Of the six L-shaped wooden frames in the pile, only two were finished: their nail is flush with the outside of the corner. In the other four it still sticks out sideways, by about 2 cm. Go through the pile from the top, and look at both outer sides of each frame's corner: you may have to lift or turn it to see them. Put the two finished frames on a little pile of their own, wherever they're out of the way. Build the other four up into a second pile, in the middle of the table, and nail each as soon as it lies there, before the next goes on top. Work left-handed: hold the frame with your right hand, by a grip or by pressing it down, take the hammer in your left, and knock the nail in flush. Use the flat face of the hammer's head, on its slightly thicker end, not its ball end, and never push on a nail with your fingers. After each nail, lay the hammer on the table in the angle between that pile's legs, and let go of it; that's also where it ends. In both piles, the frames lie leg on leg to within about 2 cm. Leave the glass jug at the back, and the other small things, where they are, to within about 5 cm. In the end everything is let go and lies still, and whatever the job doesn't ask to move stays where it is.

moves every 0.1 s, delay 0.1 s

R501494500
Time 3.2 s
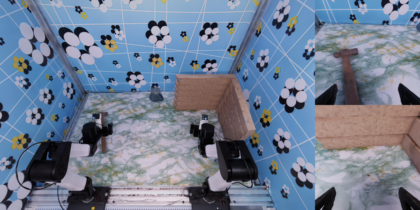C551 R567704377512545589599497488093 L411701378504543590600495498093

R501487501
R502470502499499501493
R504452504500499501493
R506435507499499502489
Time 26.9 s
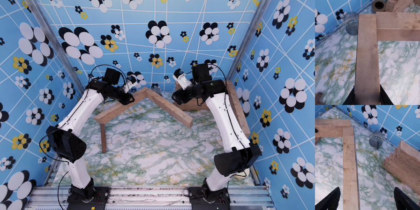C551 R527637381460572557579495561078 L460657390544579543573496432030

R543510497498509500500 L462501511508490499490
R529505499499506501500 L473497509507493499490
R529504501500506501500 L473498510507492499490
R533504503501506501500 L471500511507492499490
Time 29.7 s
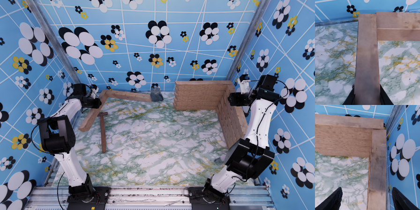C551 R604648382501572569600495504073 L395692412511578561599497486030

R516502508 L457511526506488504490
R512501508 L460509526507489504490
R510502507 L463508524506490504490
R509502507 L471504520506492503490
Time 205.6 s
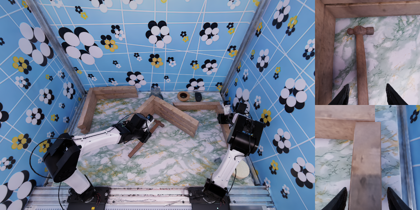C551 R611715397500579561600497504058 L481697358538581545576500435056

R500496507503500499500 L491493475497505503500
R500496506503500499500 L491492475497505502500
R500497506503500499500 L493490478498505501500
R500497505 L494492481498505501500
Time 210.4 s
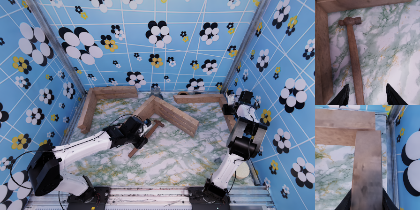C551 R611693400500578563600496505035 L478691346539584538569500428056

R501507499
R500507499
R500508498
R500507498
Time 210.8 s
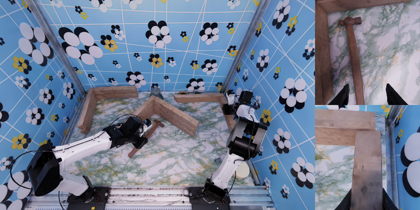C551 R611693400501577564600496504035 L478691346539584538569500428056

R500506498
R500504499
R500504499
R501503499
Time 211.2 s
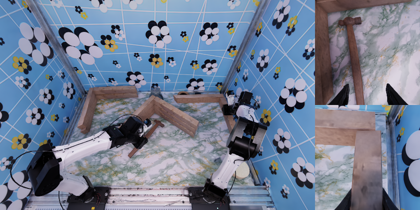C551 R611694400500577563600496504035 L478691346539584538569500428056

R501503500
R500496499
R499491499
R493477498499498500490
R488462496499497500490
R480444493500494499490
R472427493502492498490
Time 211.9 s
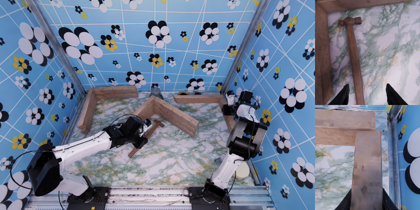C551 R610693398499579561600498504035 L478691346539584538569500428056

R474435494503492498490
R466436491503490498490
R460442487502488500490
R454453484500486500490
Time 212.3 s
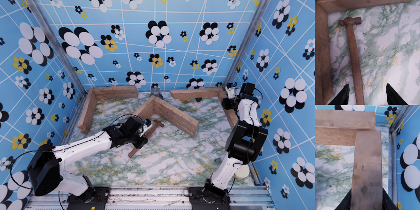C551 R603677398497577564599496509035 L478691346539584538569500428056

R449458485500485500490
R452463487501486500490
R451469488502485500490
R451474489502485500490
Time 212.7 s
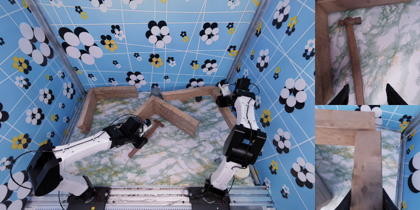C551 R590669396489578562598497521035 L478691346539584538569500428056

R451477489503485500490
R448481489502485501490
R447486489501484501490
R447491488500485501490
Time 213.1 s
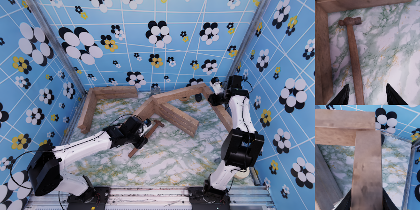C551 R576664396482576563594495533035 L478691346539584538569500428056

R448494489499485501490
R448494490499485501490
R450492492500485501490
R450491494501485501490
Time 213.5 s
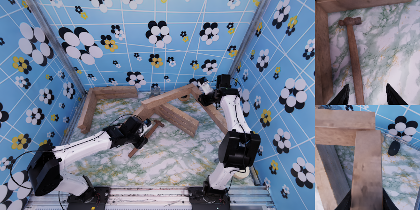C551 R561663396473576559589495546035 L478691346539584538569500428056

R450490496501485501490
R451489498501486501490
R451489502502486501490
R452489506502486501490
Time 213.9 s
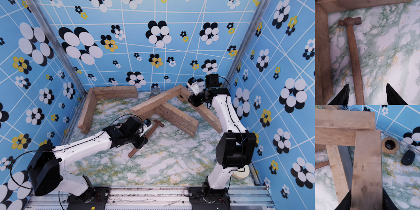C551 R546662395465575556582495557035 L478691346539584538569500428056

R452493509501486501490
R452496511500486501490
R452496510499486501490
R453496509499486501490
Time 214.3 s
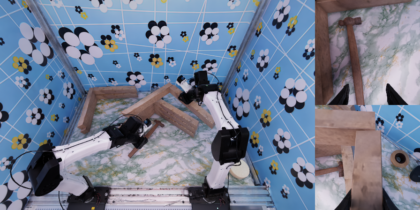C551 R531661398458574553574494567035 L478691346539584538569500428056

R455500507500487501490
R459505505499488500490
R464508504499489500490
R476504504500492500490
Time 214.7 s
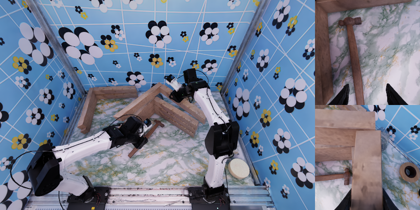C551 R518662402452574548566495575035 L478691346539584538569500428056

R484506502500494500490
R488505502501495501490
R487507503501495501490
R485510503501494501490
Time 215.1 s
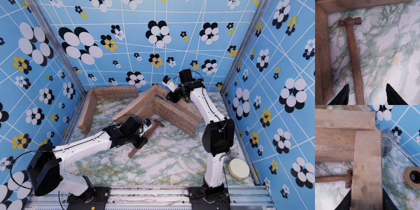C551 R514664402451574546564495577035 L478691346539584538569500428056

R485513502500494501490
R488516500499495500490
R491516499499495500490
R492516499499496500490
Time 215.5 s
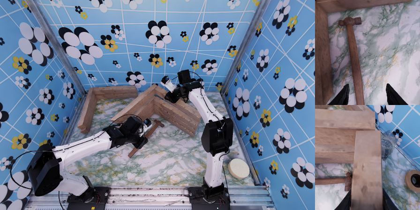C551 R512666403450573546563494578035 L478691346539584538569500428056

R493515499500496500490
R493512499500496501490
R493507499500496501490
R493502499501496501490
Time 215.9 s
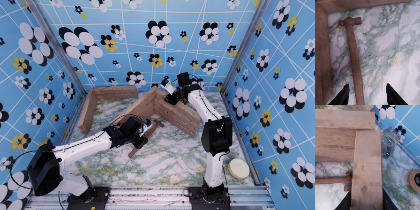C551 R512671403450574545563495578035 L478691346539584538569500428056

R492499500501496501490
R493500499501496501490
R493501498500496501490
R493501498500497501490
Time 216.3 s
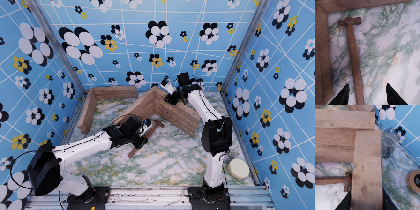C551 R512670403450574545562494578035 L478691346539584538569500428056

R494501499
R496502499
R499502500
R501502501
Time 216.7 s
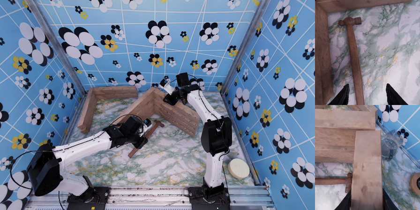C551 R510670403448573544560495580035 L478691346539584538569500428056

R502502501
R502501501
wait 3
R502502500 L500504504500499499500
R502505500 L501507509501497499500
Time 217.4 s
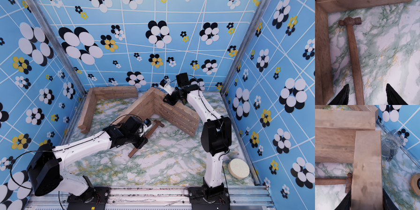C551 R510671403448573544560495580035 L478690346539584538569500428056

R502509500500499499490 L502516519502495498500
R502512499 L501524526501493499500
R502511499 L499527524500493500500
R501510499 L499525521500493499500
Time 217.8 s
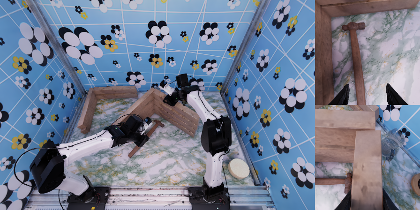C551 R510673403448573544559494580035 L479693351540582542572501430056

R501507500 L500519518501494498500
R501506500 L501517518501494498500
R501506500 L500518516501495499500
R501506499 L499517513500496499500
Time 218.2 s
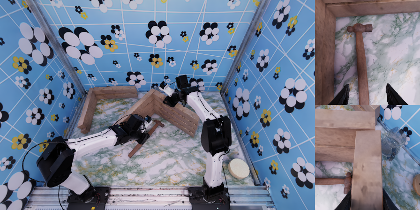C551 R510674403447573543559494581035 L479697356539580545575501434056

R502506499 L498515509500496500500
R503506499 L498514508499496500500
R504507499 L498515507499496500500
R504508498 L498516508499496500500
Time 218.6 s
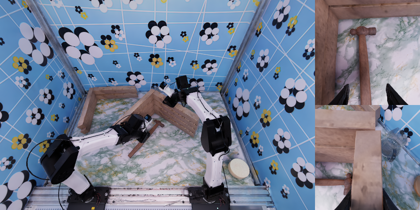C551 R509675403446572543558495581035 L480699359539579547576501435056

R504508498 L497516508499496500500
R504507498 L497514505498497501500
R505507498 L497513503498498501500
R505507498 L497512501498498501500
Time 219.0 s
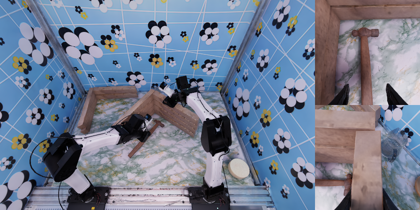C551 R509675403446572543558495581035 L480700361539578548578501437056

R505506498 L497510501
R505506498 L496511501
R505507498499501497490 L496511500498498501500
R505506498499501497490 L496510500
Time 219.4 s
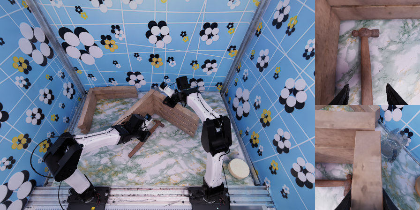C551 R509675403445571544559495581035 L480701362539578549578500437056

R504506498498501497490 L498507499
R504506498498500497490 L499503500
R504506498498500497490
R504506498498500497490
